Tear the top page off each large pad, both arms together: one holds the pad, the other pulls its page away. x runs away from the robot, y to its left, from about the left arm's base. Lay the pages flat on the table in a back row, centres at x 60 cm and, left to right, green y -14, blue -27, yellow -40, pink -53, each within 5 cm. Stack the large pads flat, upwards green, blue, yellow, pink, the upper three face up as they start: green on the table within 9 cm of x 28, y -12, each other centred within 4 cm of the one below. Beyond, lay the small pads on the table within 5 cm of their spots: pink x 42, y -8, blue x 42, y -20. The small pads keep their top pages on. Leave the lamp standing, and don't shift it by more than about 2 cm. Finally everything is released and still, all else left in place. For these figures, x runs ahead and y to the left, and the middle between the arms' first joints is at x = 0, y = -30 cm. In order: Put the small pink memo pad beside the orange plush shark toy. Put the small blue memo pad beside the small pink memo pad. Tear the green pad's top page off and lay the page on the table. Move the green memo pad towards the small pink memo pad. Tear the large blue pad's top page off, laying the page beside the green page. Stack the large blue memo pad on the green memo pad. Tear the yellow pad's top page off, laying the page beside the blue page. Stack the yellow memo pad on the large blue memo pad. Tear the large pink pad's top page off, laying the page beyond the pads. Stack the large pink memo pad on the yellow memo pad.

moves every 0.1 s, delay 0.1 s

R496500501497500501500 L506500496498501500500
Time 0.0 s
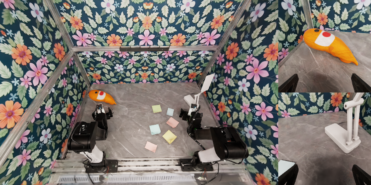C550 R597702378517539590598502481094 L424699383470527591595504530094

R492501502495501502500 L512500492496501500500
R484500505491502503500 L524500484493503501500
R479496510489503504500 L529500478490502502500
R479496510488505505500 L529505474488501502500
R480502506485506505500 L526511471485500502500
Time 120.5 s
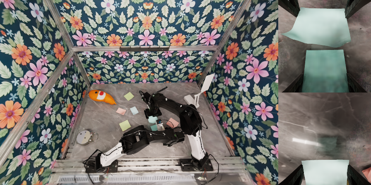C550 R525709366499600498597502523074 L532720343474574563594504534073

L502485499
L503486501503500498500
L505486502503501497500
L506487504504501496500
L507488505504500496500
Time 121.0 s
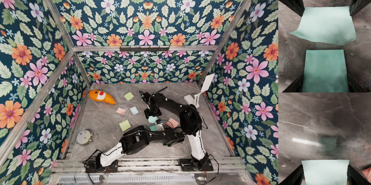C550 R525709366499600498597502523074 L530720342472574561594507534073

L506491505504500497500
L505495505504500498500
L503497504503500499500
L502498503503500499500
L502499503
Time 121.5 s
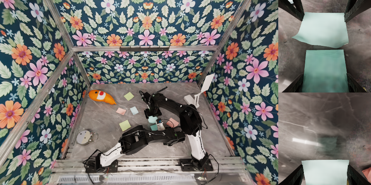C550 R525709366499600498597502523074 L531717343474574563594504534073

L502499502
hold
hold
hold
hold
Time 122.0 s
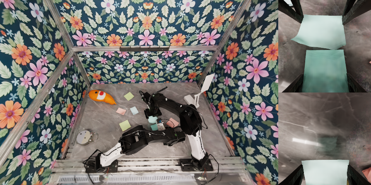C550 R525709366499600498597502523074 L532717343475573564594503534073

R499493504502499501500 L498496500498503500500
R498487508504498502500 L497491500497506500500
R495483522508496504500 L488485501494512501500
R493481532511494506500 L480481501492516502500
R493482535512493506500 L479484502491517502500
R492491540512493506500 L479492504490517501500
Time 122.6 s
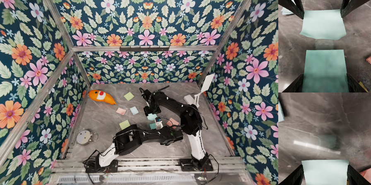C550 R523703373493600507596505526074 L527709344483575564597503523073

R490498542512492505500 L478501503490519502500
R487503546513492505500 L475507502490520503500
R490503534510493504500 L485507501491517502500
R489500536511493504500 L487506502492517500500
R488498539513493505500 L486507501493519499500
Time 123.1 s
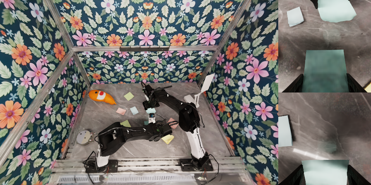C550 R520704386488598517594506533074 L517706346491579561600506507073

R485498548515493506500 L476510501492521500500
R490500537512494505500 L486507501494517499500
R489500539512494505500 L490505502495518498500
R488499541513494505500 L489507501495520498500
R484498549516493506500 L479510501494522499500
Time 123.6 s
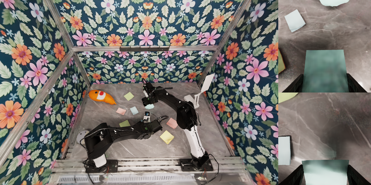C550 R517705401481594530591506540074 L507707347502582557599506488073

R487498537513494505500 L486507501495517498500
R488498537513494505500 L490505501497520497500
R486496541514493505500 L488506500497522496500
R483495547516493506500 L480507500497523497500
R485497541515494505500 L475504502498526496500
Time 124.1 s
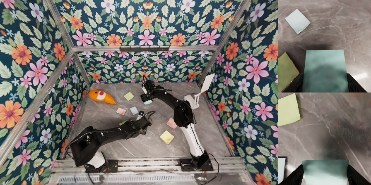C550 R514707416475587542589503546074 L494707349511584553596505472073

R489498533512494505500 L476502503499531495500
R490496523510495504500 L486504500499527495500
R491493516508496504500 L487503499501530495500
R492492510506497503500 L486503498502533494500
R492493507504498503500 L487503498502528494500
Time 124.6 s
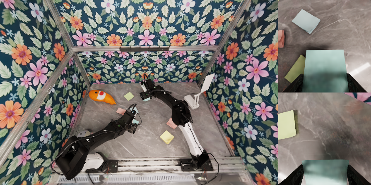C550 R513708423473584548587500549074 L482707352524584549588502453073

R493494506503498503500 L487502498504528493500
R494494506503498503500 L492503497505530492500
R495497504502498502500 L489504497505529492500
R496499502 L493504497506527492500
R498500501 L500504496506527492500
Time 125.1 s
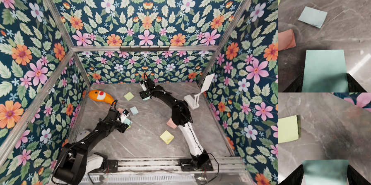C550 R511706425471582550587501550074 L470708354536582544577501436073

L503507494505524492500
L504508494504521492500
L505507494504518492500
L505505496504516492500
L506506496504515492500
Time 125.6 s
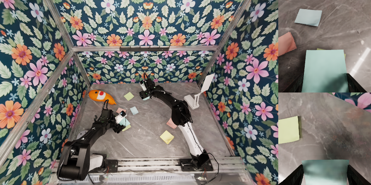C550 R511706425470581550586501551074 L465710355546579540564501423073

L506507496504515492500
L507507496504515492500
L508505496504512492500
L510502495503510493500
L511500496503508493500
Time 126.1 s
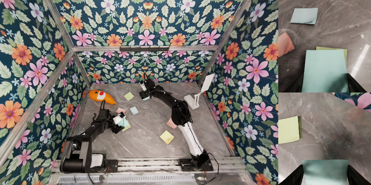C550 R511706425470581550586501551074 L464712355551578537557502418073

L510500495502507493500
L510500496501506493500
L509501495501506493500
L508501496501504493500
L506500496500503495500
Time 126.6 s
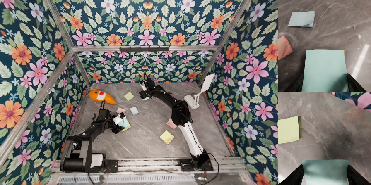C550 R511706425470581550586501551074 L465713354555575536554502416073

L505498499500502496500
L503497501
L501498501
L500498501
L500499501
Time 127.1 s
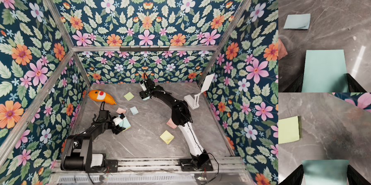C550 R511706425470581550586501551074 L467713353558573535552499415073

hold
L499499502
hold
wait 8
R498504503 L499504499
R496508507501500501500 L499506499
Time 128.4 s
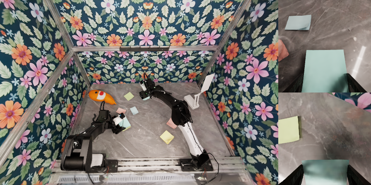C550 R511706425470581550586501551073 L467712354558573535552500415073

R491517515503500502500 L500512499
R489525519505500503500 L500516499
R489523519505500503500 L499516498
R489517519507500504500 L499515496
R488507520509500506500 L500512496
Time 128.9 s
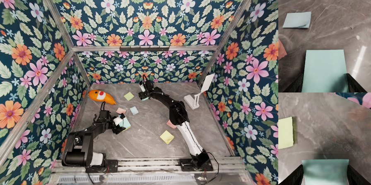C550 R508714429469580552586501551073 L467715355558573535552499415073

R488505520510500506500 L500511496
R490507517509500505500 L499510496
R492509514507500504500 L499509495
R493510512506500503500 L499508495
R494512510505500503500 L499508494
